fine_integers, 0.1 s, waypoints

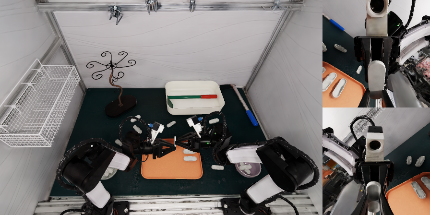R 226 -12 195, 1 100 -1, 75 -1 -66, 18. L 210 11 176, 0 -100 0, -76 0 65, 18. Camera -142 77 865, 65 -3 -76, -3 -100 1
22632,-1218,19462,-14785,-6653,-6679,1767,21043,1087,17616,14673,-6747,6663,1787

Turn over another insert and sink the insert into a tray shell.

22623,-1290,19554,-14790,-6751,-6701,1254,21087,1081,17628,14718,-6689,6732,1172
